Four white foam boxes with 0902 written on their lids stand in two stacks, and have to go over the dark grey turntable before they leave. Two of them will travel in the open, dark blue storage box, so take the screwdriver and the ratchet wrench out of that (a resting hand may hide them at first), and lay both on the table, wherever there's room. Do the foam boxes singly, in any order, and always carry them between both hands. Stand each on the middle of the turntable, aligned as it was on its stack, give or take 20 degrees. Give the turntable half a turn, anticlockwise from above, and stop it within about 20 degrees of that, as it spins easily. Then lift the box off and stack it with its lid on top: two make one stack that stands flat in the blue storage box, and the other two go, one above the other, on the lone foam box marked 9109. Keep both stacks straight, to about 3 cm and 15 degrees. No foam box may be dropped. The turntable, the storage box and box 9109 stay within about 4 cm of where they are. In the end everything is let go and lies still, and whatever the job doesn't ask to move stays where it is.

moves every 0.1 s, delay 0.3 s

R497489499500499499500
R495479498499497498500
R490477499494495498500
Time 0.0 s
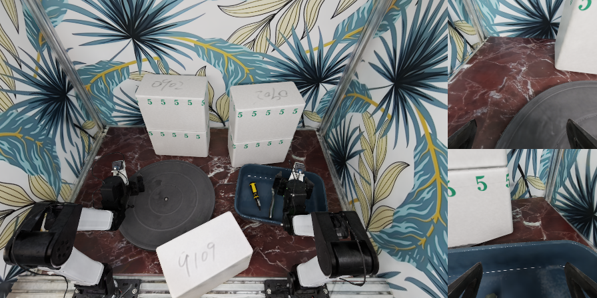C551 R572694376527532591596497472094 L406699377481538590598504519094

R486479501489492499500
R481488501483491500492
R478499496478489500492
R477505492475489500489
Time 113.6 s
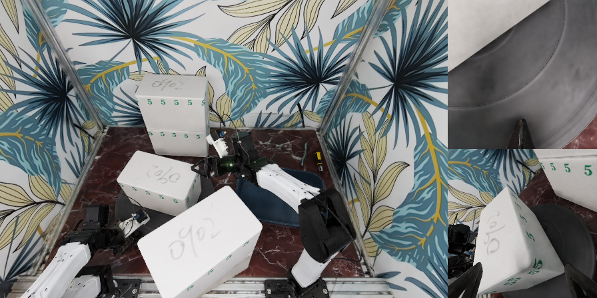C551 R480668368412542522546559567094 L429713322541583538561506421000

L524508503500487496500
L518509504500487496500
L513511504500489497500
L505511502500491499500
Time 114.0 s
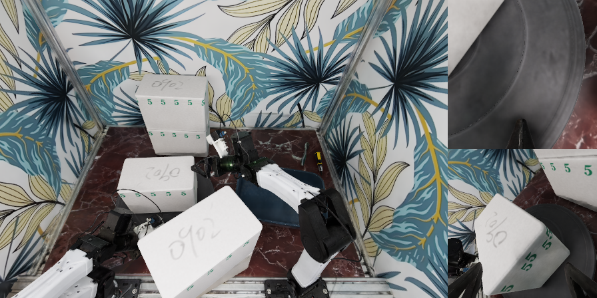C551 R480668368412542522546559567094 L442713318546582536559502419000

L499512500499493501500
R499501500501501501500 L495497499499494501500
R497502501 L494482498498495500500
R498502501 L493482498498496501500
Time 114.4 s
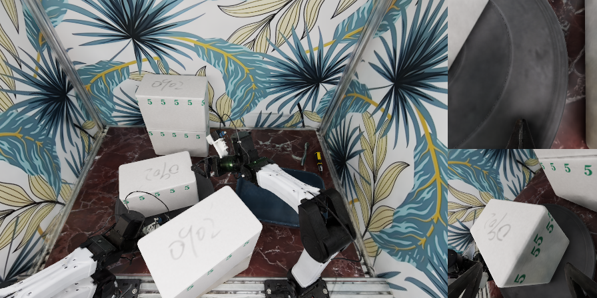C551 R480668368412542522546559567094 L450713318550578537562498421000

R498506501501502500500 L491472498496493499500
R498508501501503500500 L487468494491491498500
R498510500 L486474494491491499500
R497511498 L485472493490489498514
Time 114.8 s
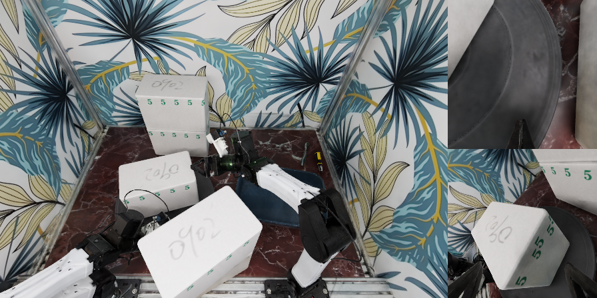C551 R480667368412541524545559567094 L450709318550579536563495423000

R495511498500502500500 L484471490488488498508
R495511498 L484470492488487498505
R495512497500502500500 L483466496488485496508
R495512497 L482466497487483496512
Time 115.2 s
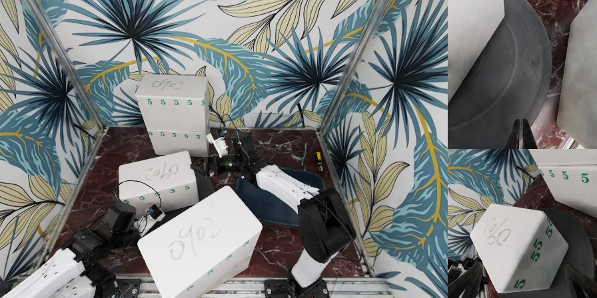C551 R480667369412539526546558567094 L447698316550580534569487429007

R496513497500502500500 L480469499485481496519
R495513498 L481472499484480496512
R496513498500502500500 L481478499484480495517
R495512498500502500500 L481481498484480495512
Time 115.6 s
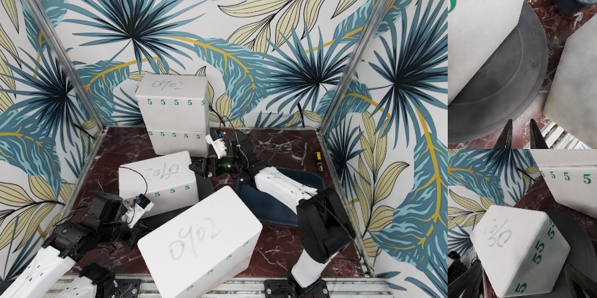C551 R478668369411538527545558568094 L443685317550580533578476442021

R495514497500502500500 L480483498485480495517
R495514497500502500500 L480483498485480495511
R496514498500503500500 L480485498486480495517
R496514498 L481485499486480494512
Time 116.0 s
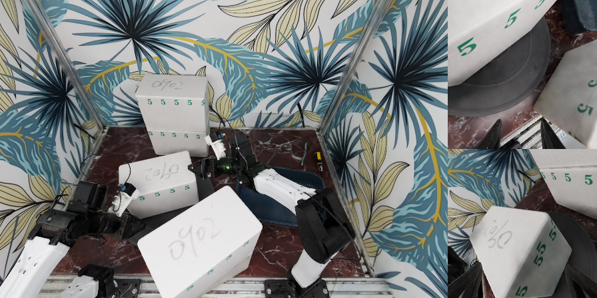C551 R477668368411536528545558568094 L437677318548582531586464465043

R496513498500503500500 L481486501487479494517
R496513498 L480486503487479494511
R496514498500502501500 L480487507488479493516
R496513498 L479487511488479493511
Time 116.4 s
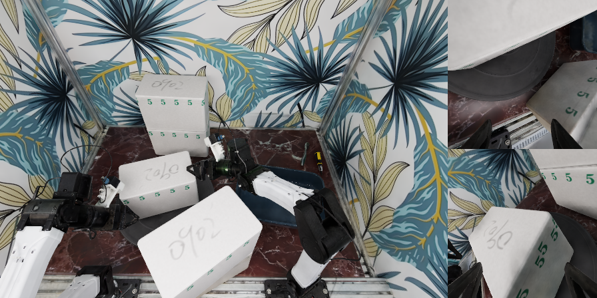C551 R476669368411535530545558568094 L431671320546584530589455490065

R496514497500502501500 L479489516488479492517
R495514497 L478489520488479491512
R496516497499503500500 L477491526490479491506
R496515498 L477493530491480491500
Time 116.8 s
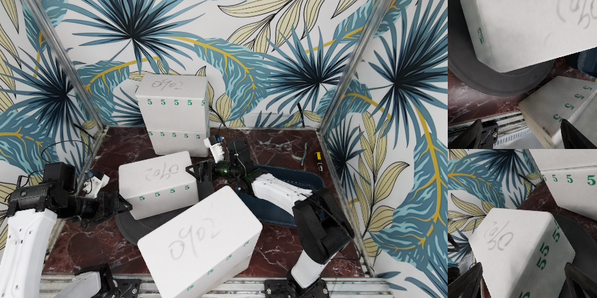C551 R475669368411532531545558568094 L424666324546584529584448516085

R497515498 L484495522495486494500
R497515498499502500500 L484497525494485493500
R497516497 L483498530493484492500
R497516497 L484498526495487494500
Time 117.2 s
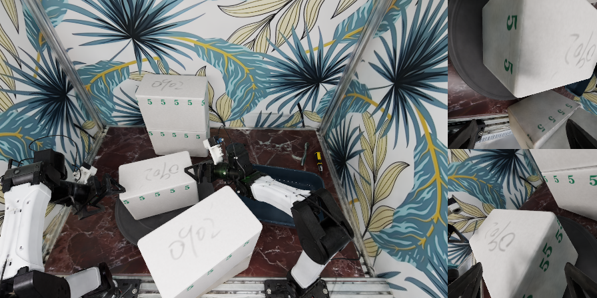C551 R474670367411531533545558568094 L417664334549582529573443539093

R496516497499502500500 L486502529494486492500
R496517497 L488503530492485491500
R496520496498502500500 L490506537490485489500
R496522496497503499500 L491510540488485488500
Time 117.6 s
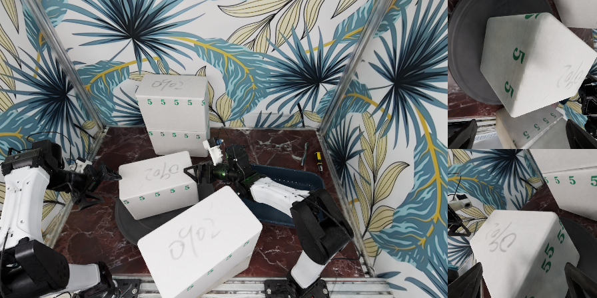C551 R474670367410529533544558568094 L413664342552580529562441552093

R497522496497503499500 L495513537488485487500
R497521496498503499500 L498511532489486488500
R498519497498502499500 L500507523492489491500
R498517498 L504508515495494495500
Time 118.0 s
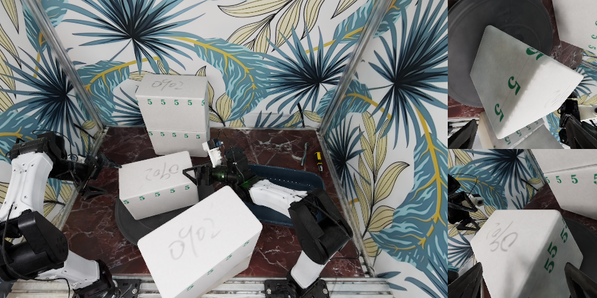C551 R473671365410527534544559568094 L410667353558577527547442566093

R498516499 L507510509497497497500
R498516498 L507513507497499498500
R498517498498502499500 L506516504497499498500
R499517498 L503516502496499499500
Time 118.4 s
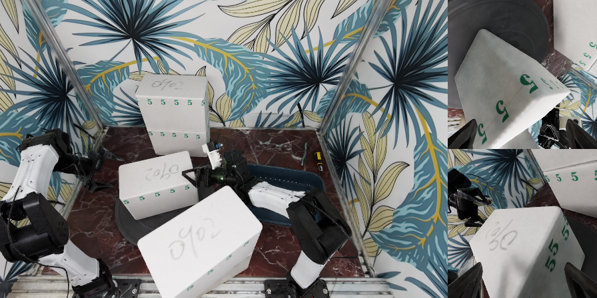C551 R472672365410526535544560567094 L410670360562574527535443575093

R499512498499501499500 L502509499
R499501499501500500500 L501502498499499501500
R498491499503499501500 L501499496
R498487499504498501500 L500496496
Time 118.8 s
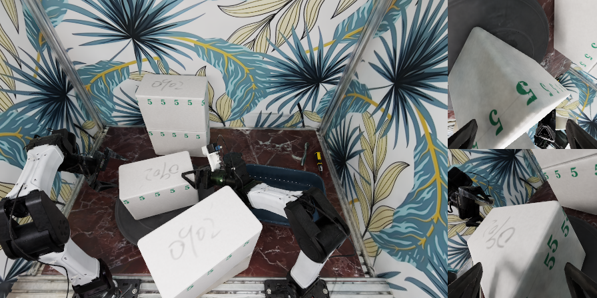C551 R472675364411527535545560566094 L413672362564573526533444576093

R498488499504498501500 L500496496
R499488499504498501500 L500496496
R499488500504498501500 L500496497
R499488500504498501500 L500496497
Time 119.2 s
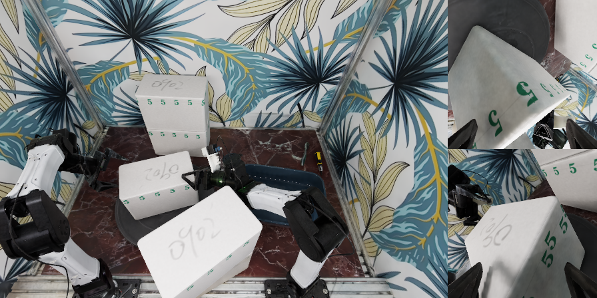C551 R472676364411528535545560566094 L413672362564573526532444577093

R499488500504498501500 L500496497
R499488500504498501500 L500496497
R499488500503498501500 L500496497
R499489500503499501500 L500497497
R500493499 L500499498
R501496499 L499501498
R501497499 L499502499
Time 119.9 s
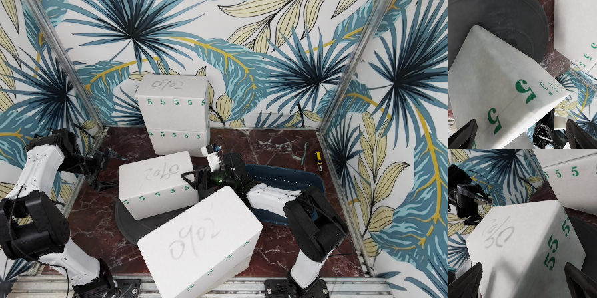C551 R471674364410527535544559568094 L413671362564572526532444576093

L499503499
L499502499
L499502499
hold
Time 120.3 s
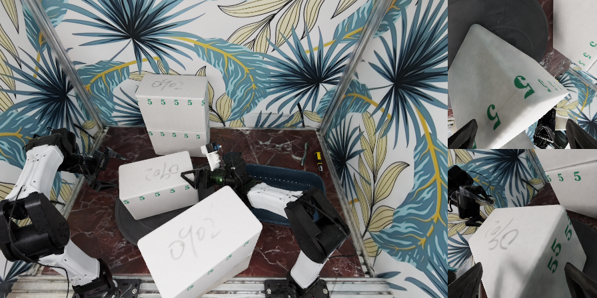C551 R471673364410526535543558569094 L413671361563573527533444576093

hold
R494509491496497499500 L506506497498503501500
R489516483493493497500 L512510494496505502500
R488514482494492498500 L513508495497504500500
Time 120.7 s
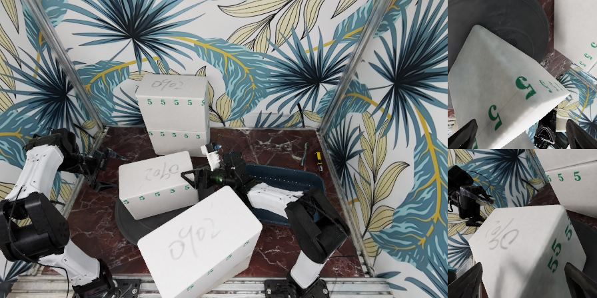C551 R471673364410526535543558569094 L413671361563573526533444576093

R489510486495493499500 L509505497498502498500
R491505491497495501500 L506500499500500496500
R490503489498494502500 L507497500501500494500
R486496484499491504500 L512492501501501491500
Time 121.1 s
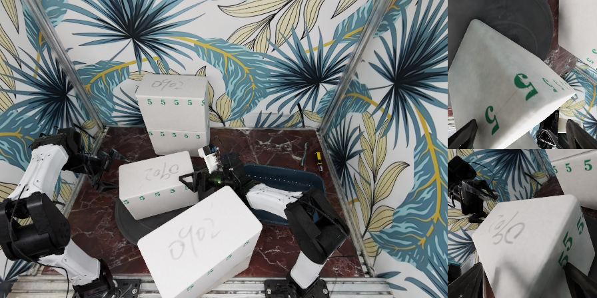C551 R470674361409528531541559569094 L416672361563575523537446576093

R482489480500488506500 L517487501502501488500
R479477478503487508500 L520482501502501486500
R477466476507486511500 L523477501503501484500
R477455477508486512500 L523471500502500483500
R478443478510486514500 L523466499502500482500
R479437477510486515500 L524459499501499481500
R480432476510486516500 L524453500502499481500
R482426475510486516500 L527446500503498481500
